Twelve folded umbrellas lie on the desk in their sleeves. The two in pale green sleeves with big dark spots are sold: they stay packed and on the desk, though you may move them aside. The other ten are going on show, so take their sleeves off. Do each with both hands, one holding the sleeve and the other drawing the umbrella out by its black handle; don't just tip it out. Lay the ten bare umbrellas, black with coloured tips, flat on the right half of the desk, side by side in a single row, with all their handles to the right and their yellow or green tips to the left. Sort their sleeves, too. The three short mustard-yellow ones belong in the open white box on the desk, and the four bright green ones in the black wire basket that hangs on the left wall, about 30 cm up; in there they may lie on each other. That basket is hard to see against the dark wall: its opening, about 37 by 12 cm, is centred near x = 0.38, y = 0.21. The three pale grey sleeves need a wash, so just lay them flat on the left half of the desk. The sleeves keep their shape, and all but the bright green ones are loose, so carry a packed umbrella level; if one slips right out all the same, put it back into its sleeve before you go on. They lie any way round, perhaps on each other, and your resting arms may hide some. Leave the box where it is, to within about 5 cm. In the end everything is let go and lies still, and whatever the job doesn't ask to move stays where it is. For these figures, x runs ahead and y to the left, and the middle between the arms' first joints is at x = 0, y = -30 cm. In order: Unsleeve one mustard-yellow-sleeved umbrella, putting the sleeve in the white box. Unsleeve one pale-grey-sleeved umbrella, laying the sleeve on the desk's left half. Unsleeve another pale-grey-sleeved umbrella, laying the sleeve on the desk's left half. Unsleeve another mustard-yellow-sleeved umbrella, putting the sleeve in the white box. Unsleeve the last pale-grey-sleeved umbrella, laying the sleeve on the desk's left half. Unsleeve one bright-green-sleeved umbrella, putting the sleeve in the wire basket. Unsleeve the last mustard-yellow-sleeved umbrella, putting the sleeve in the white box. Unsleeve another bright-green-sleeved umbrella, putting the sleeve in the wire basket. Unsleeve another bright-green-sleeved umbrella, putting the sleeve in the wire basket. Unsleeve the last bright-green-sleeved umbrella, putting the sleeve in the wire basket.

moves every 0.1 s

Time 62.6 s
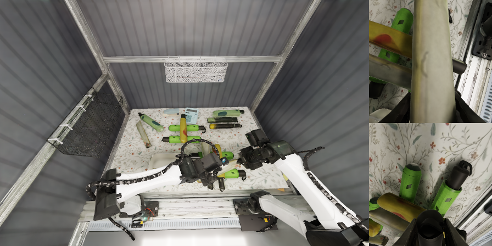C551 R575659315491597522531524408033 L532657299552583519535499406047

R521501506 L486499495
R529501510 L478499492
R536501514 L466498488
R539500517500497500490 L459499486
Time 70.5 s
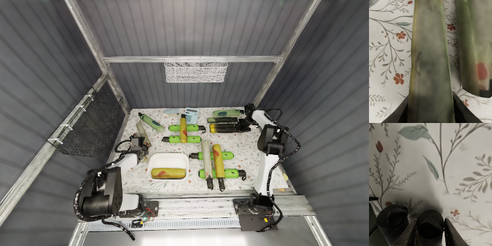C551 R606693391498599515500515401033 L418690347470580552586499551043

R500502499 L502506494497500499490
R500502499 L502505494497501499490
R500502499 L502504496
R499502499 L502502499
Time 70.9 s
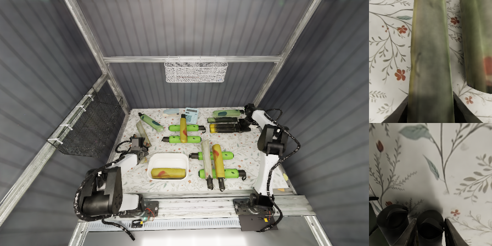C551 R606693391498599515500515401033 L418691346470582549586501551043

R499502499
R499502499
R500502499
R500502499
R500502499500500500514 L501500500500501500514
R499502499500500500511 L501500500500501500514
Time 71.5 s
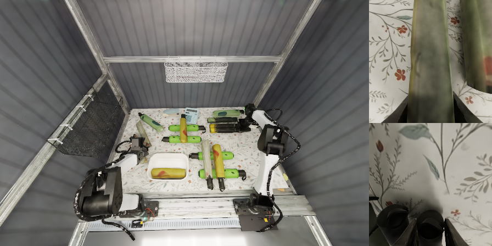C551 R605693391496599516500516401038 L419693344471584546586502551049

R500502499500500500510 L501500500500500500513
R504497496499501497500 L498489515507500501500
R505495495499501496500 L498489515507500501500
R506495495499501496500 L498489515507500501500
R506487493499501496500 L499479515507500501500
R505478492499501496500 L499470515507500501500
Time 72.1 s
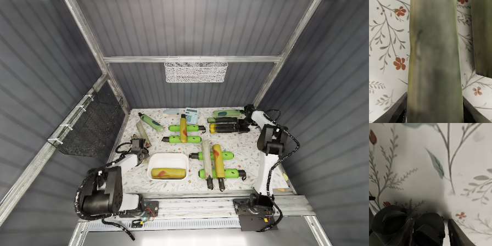C551 R604695392494598517500517401044 L419695341472586542586503551055

R504459487499500496500 L502450516507504501500
R504440483499500496500 L505431519509508502500
R505441486500500495500 L504433527513507503500
R499440478502495494500 L508441530515511503500
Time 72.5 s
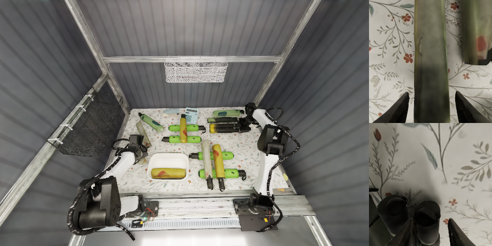C551 R603690390493599514500514401044 L420685339474588539588504548055

R493446467501490494500 L513456526513515503500
R488452458500487493500 L517460526512518503500
R483459456500484493500 L519455532515521503500
R481466456501482492500 L520452536518522503500
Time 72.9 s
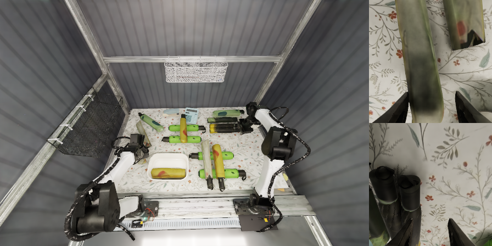C551 R598681379492599512512512402044 L425683337481591538594505533055

R483472458501482492500 L519454537519521503500
R485473461503482491500 L520455536519521503500
R486474463504482491500 L521455537519522502500
R488474464504482491500 L521454537519521502500
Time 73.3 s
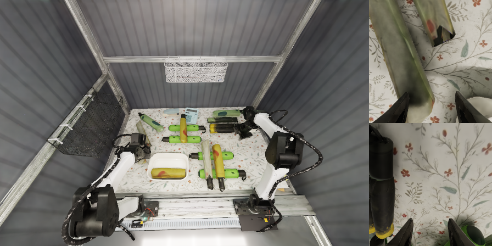C551 R590679365491599508530510405044 L431681338490591540599504515055

R488474464505482490505 L521452538520522502500
R489475463505482490505 L522452537520522502500
R489477463505482490500 L522453537520522502500
R489477463505482490500 L523453536520522501505
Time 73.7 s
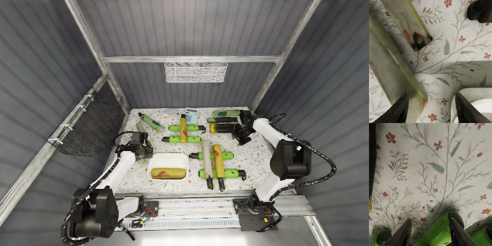C551 R583677354492599507547510413048 L436678339498591541600504496056

R489479462505482490500 L523453536520522501505
R490480463505483490500 L523454535520522501500
R491480462505483490500 L524454535521522501500
R491481462505483490500 L525455534520523500500
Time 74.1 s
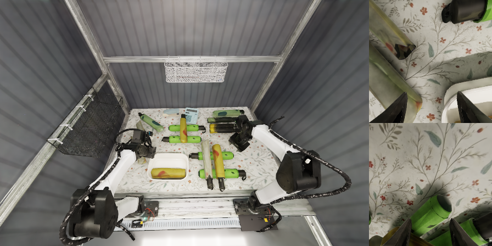C551 R575675343493600507563510423048 L441675339507591541597503477060

R492482462505483490500 L524455534520522500500
R492483460504483490505 L525454535520522500500
R492484458504483490505 L526456534520523500500
R493484459504484490500 L526459533519522499500
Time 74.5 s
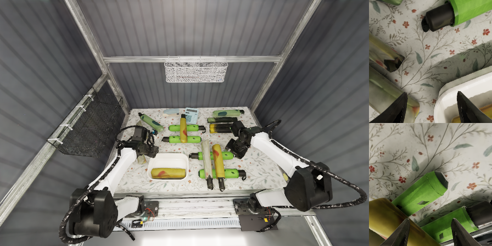C551 R567673331494600508577510437052 L447672341515590541591503459060

R494485458504484490500 L526459532519522499500
R494485459504484490500 L527458532519523499500
R496487460504486490500 L527458532519522499500
R496487460505486491500 L527458532520523498500
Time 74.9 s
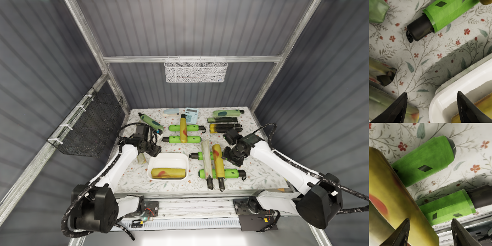C551 R560671319496600508589508454052 L453669342524590537582502443060

R497487460506487491500 L528459531520523498500
R498487462506488491500 L527460530519522498500
R497487463506488492505 L529459530519523497505
R498488465507489492505 L529459529519523497505
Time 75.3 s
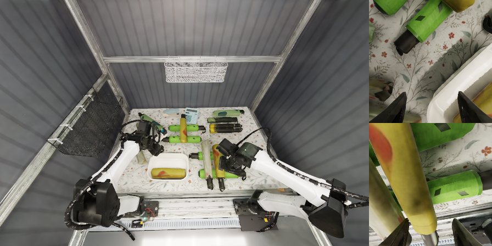C551 R552669306497600509596506473056 L458667343531589533569502428063

R500489467507491492500 L528460528520522497500
R507489479507496493500 L523462527519517497500
R509490485507498494500 L520464527519515496500
R509489489508498495500 L519464528519513496500
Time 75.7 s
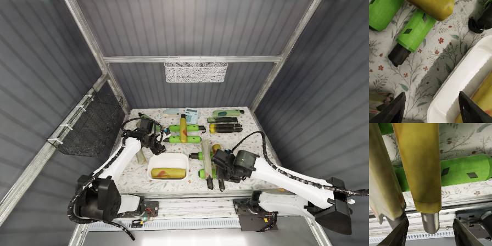C551 R548669297499600509599503484057 L462665343537589528558502419064

R508489488508497495500 L519465528519513496500
R508488491508497496500 L519465528519511496500
R509488495508499497500 L518465528518510496500
R509488498509500497500 L517466527518509496500
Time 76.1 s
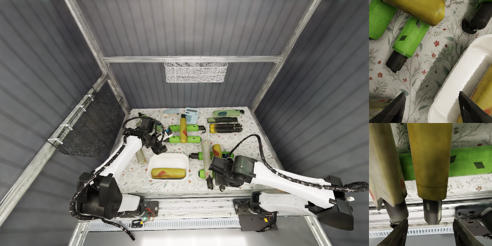C551 R546669292500600509600501491057 L464664343539588526552502415064

R509488499509500498500 L516466528518509496500
R509487499509500498500 L515466527518508496500
R509487500508500498500 L515466527518508496500
R509487501508500498500 L515467527518507495500
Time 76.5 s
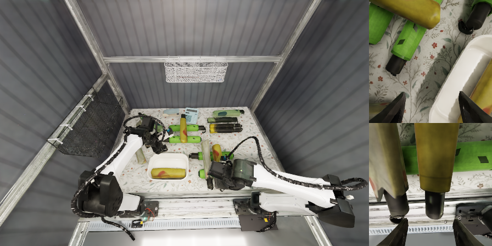C551 R545669289501600510600500494057 L465663343540588524548502412064

R510487504508501498500 L514468527518506495500
R510487506508501499500 L513469527518505495500
R510487508508502499500 L512469527518504496500
R510487508508502499500 L512468528518504496500
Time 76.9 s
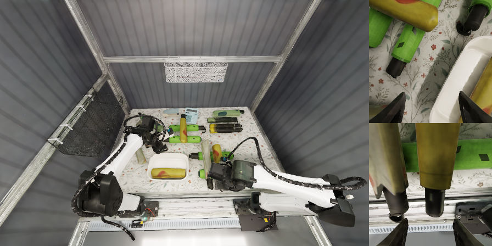C551 R545669288501600510600500495057 L467662344542587525546503411064

R510487508508502499500 L511471526517503496500
R510487508508502499500 L508477522515502496500
R509489508508501499500 L505485516511501497500
R507492506506501499500 L502489511508500498500
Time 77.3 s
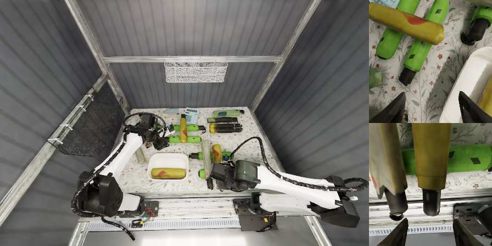C551 R547666290501599515600500494057 L469657348545583532544511411064

R505496504504500499500 L501492508506500499500
R502499503 L500495505503500500500
L500498502
hold
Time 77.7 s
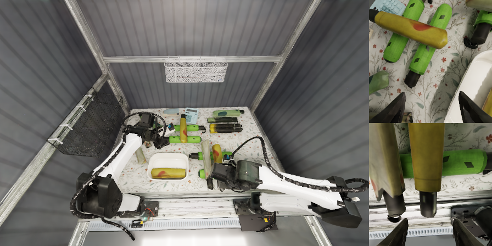C551 R548665291502598517600499493057 L469655350546582535544514411064

hold
hold
hold
hold
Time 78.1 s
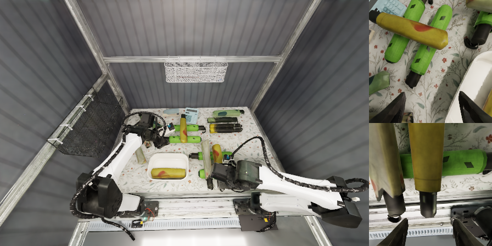C551 R548665291502598518600499493057 L469655350546581536544514411064

L499502499
L499503499
L499503499
R501509500 L499503499
R503516501500498500500 L499503499
R504531503 L499502499
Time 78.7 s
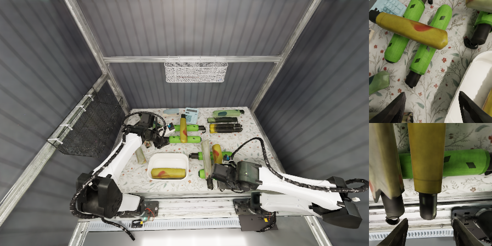C551 R549668290502598518600499494057 L469655350546582536544514411064

R502540505500497500500 L500502499
R499531506 L500502500
R496522507
R493516507501499503500
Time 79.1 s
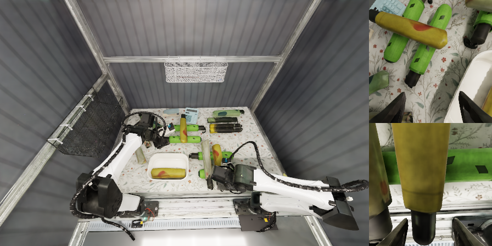C551 R550677292502598518600499496057 L469655350545582535544514411064

R497516505
R499514503
R499510502499499499487
R500507501499500499487
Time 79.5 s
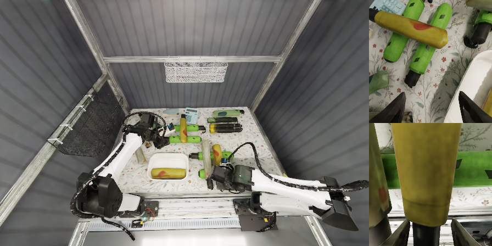C551 R549680293500598519600501497048 L469655350545582535544514411064

R501506500499500498492
R502505500
R503505500
R503505500
